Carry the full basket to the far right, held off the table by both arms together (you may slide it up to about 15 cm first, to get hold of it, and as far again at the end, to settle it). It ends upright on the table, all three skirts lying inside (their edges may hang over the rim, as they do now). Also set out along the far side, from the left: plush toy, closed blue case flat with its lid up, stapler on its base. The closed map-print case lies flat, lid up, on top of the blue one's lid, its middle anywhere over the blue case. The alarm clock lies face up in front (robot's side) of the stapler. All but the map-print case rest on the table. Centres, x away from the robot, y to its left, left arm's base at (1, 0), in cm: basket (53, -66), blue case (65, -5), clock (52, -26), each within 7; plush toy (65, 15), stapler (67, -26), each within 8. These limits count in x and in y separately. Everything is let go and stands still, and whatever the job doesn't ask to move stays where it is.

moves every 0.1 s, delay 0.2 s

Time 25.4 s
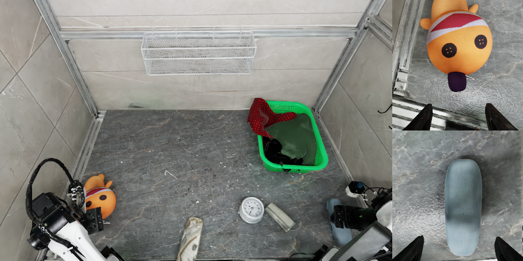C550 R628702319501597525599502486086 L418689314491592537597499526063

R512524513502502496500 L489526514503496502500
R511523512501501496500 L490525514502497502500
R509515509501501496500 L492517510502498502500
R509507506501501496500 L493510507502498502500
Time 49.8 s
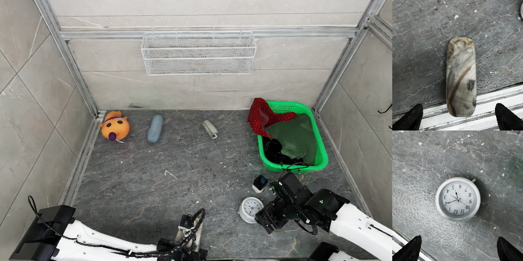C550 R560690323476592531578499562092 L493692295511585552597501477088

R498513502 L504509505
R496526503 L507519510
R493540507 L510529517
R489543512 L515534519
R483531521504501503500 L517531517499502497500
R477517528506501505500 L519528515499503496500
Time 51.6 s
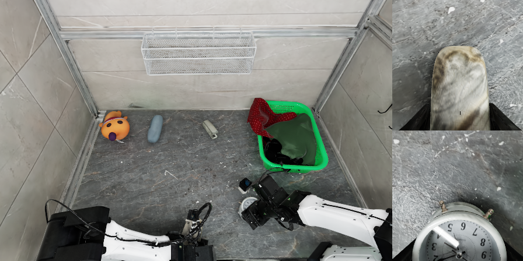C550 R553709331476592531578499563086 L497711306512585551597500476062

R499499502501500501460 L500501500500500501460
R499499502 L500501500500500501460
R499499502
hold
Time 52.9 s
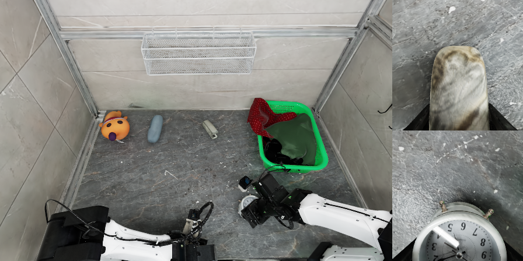C550 R549699335474590534578499562086 L497705308511586550597501478062

R471491555496502496490 L474470568501500501490
R468510560494502495490 L470485575501502503490
R466511563495502496490 L478488576502506501490
R463504568498502499490 L486484579503509498490
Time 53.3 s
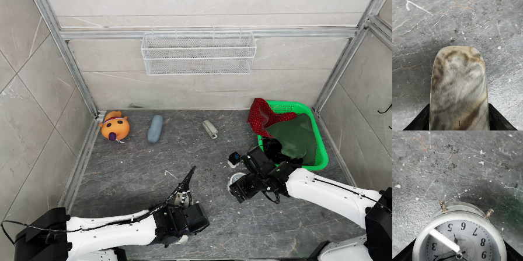C550 R537695355477592532580499560086 L484698330503588548599503490062

R461499570500502500490 L492481584505509496490
R462501568499502499490 L494477588507509495490
R464504565497502498490 L493476590508508495490
R470509556496502497490 L490476591508507496490
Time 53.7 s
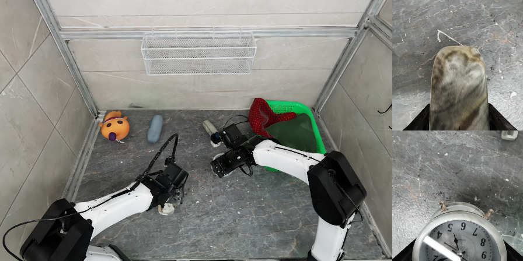C550 R521695381476590535582499558086 L474698354501590544600503491062

R476512548495502497490 L488476591509506496490
R486520532495502496490 L485477591509505497490
R492526521495502496490 L484477590508504497490
R500531508495501496490 L482477589507503498490
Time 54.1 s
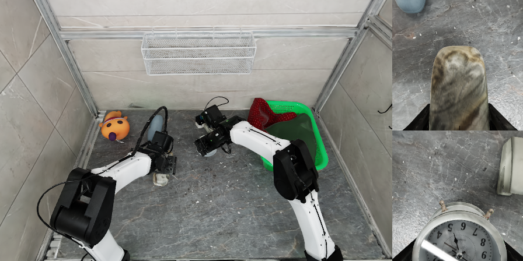C550 R510696399475589537582499557086 L467697379503589545600501491062

R501531503496501497490 L480478587506502498490
R503526502497501498490 L479480583505501499490
R502520503 L478482579504501499490
R502514503 L482487569503501499490
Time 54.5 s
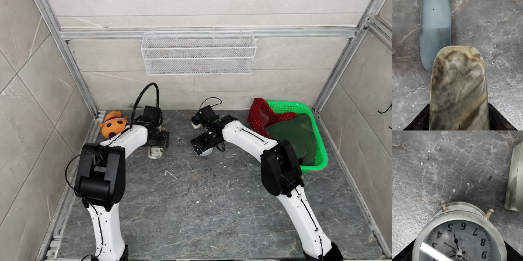C550 R509705401478591534582499557086 L457694412503587549600501493062

R502510503 L485491560
R503510501 L493502542502501499490
R504510500 L499511529503502499490
R504510500 L504515515
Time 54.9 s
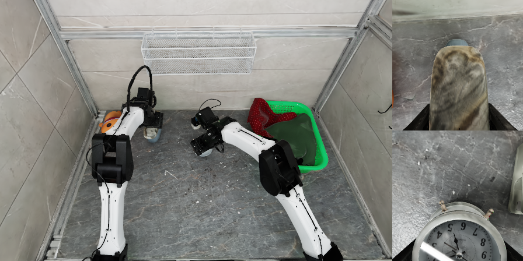C550 R508706402477591535582499557086 L451695431502586551600501494062

R504510500 L506512515504502499490
R504510500 L505502517507501499490
R503507499 L505501518508501499490
R502503499 L505500515506501499490
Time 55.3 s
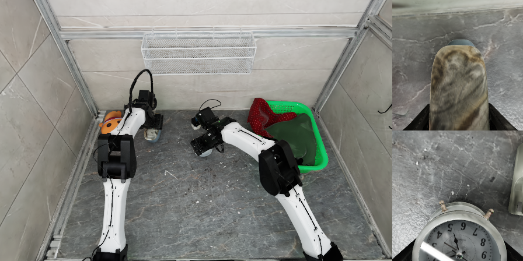C550 R509708402478591534583499556086 L451703432503588548600501493062

L505499512505501499490
L504499509504501499490
L504499509504500499490
L504499509504500499490
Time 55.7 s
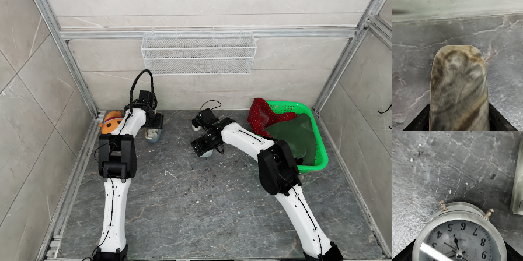C550 R509708402478592534583499556086 L451703434503587550600501493062

L504499509504500499490
L504499508504500499490
L503499506503500499490
L503499505
L503499504
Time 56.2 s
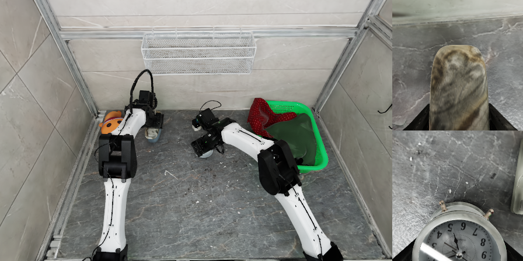C550 R509708402478592533583499556086 L451703435503586551600501493062

L503499504
L502499503
L501499502
hold
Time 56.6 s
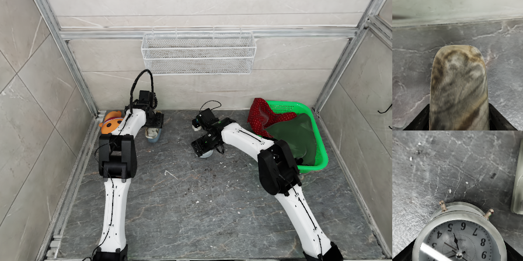C550 R509708402478592533583499556086 L451703435504585552600500493062

hold
hold
hold
hold
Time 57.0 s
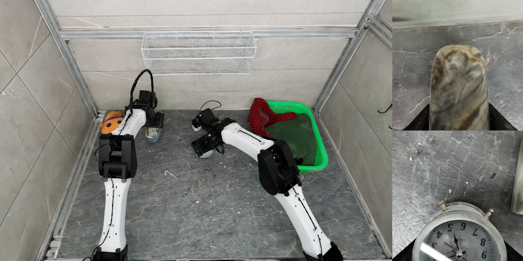C550 R509708402478592533583499556086 L451703436504585553600500493062

R500498500500500500514 L500499500500500500531
R500498500500500500507 L500498499500500500531
R499497500500500500506 L500497499500500500525
R499496500 L500495497
R505491492 L499486490498500501500
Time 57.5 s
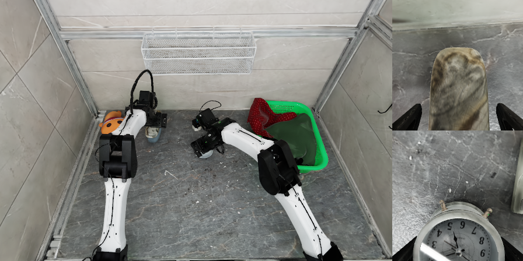C550 R509708402478592533583499556091 L452703437504584554600500493091

R510484484 L498478485497500501500
R516467475 L497459473496500501500
R516446475502500501500 L496441461496500501500
R523432472504501503500 L496428444500500500500
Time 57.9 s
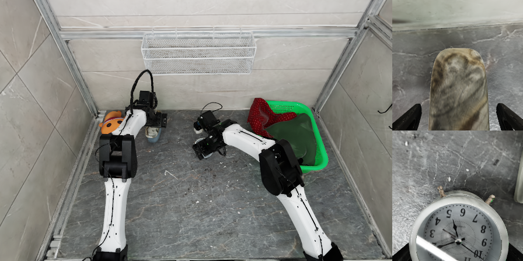C550 R514709396481594529583499556091 L451704436504585552600500493091

R533431464504502502500 L496422433504500500500
R545442455503503501500 L496428427507500500500
R550449456503504501500 L497436432510500500500
R547460461502504501500 L498448441510500500500
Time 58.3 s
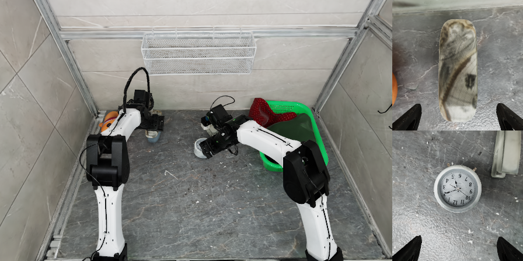C550 R524684383478591535584500555091 L450686413504586551600500493091

R541466467502503501500 L499457448508500500500
R530476474 L499464460507500500500
R524485477500501500500 L499471466506500501500
R514494485 L499478476504500501500
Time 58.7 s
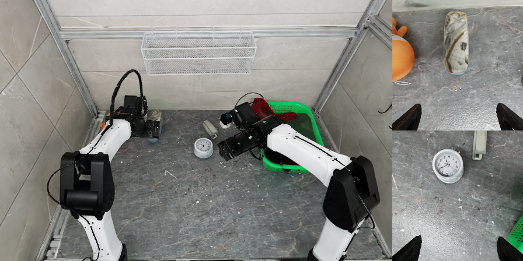C550 R536672374477589539586500551091 L450676400505582556600499493091

R508501491 L499484484
R503503496 L499486490
R501504497 L498489490
R501504497 L498489489
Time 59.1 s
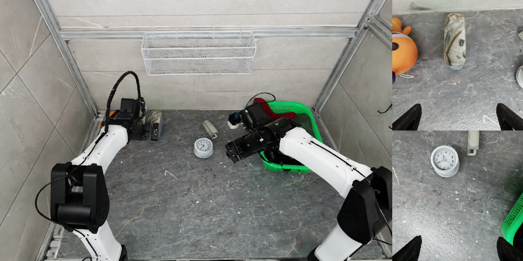C550 R540669371477589540587500550091 L450674396505581559600499493091

R501503498 L498489489
R501502499 L498489490
L499492493
L499498495
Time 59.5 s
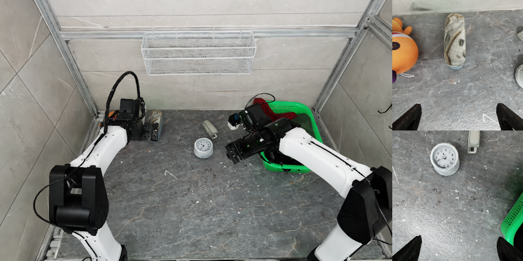C550 R540670371478589539586499551091 L450671395505580560600499493091

L499504496
L499505498
L499503499
hold
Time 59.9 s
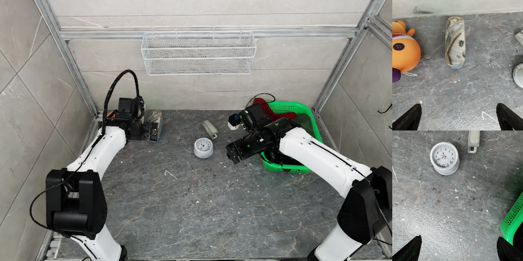C550 R540670371478589539586499551091 L450670394504580560600500493091

hold
hold
hold
hold
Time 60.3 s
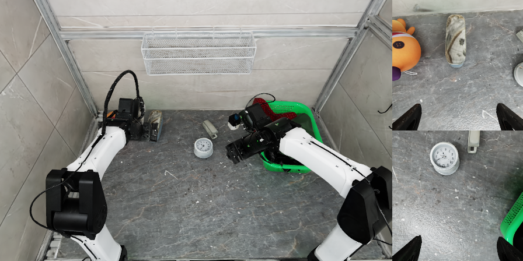C550 R540670371478589539586499551091 L450671393504580559600500493091

hold
hold
hold
hold
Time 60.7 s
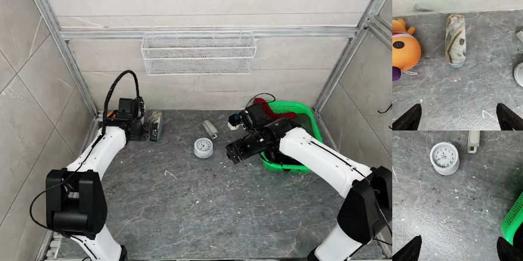C550 R540670371478589539586499551091 L450671393504580559600500493091

hold
hold
hold
hold
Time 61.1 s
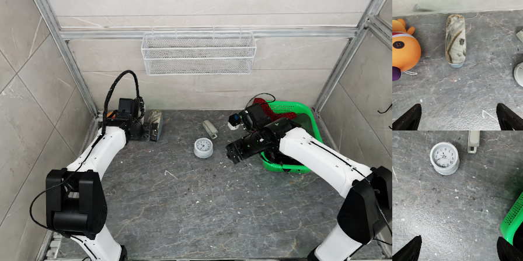C550 R540670371478589539586499551091 L450671393504580559600500493091

hold
hold
hold
